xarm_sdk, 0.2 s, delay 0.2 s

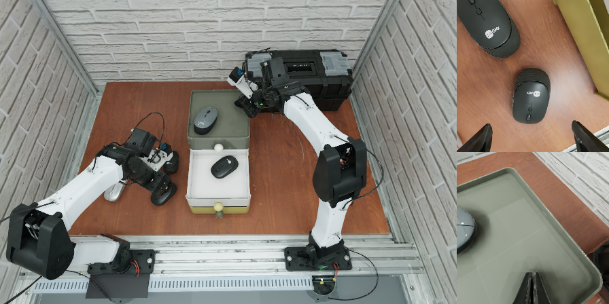R 455 -71 222, 43 62 -65, 84 -55 3, 0. L 228 202 97, 15 -16 -98, -53 -85 6, 80. Camera -141 -39 908, 51 1 -86, -1 -100 -2
right.set_servo_cartesian([455.3, -70.8, 222.4, 177.6, -49.1, 58.7])
right.set_gripper_position(0)
left.set_servo_cartesian([227.6, 201.9, 96.6, 176.7, -12.1, -31.1])
left.set_gripper_position(742)

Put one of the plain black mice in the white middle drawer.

right.set_servo_cartesian([447.8, -64.9, 210.8, 180.8, -47.8, 57.7])
left.set_servo_cartesian([225.6, 200.6, 50.9, 176.8, -12.6, -36.9])
left.set_gripper_position(748)
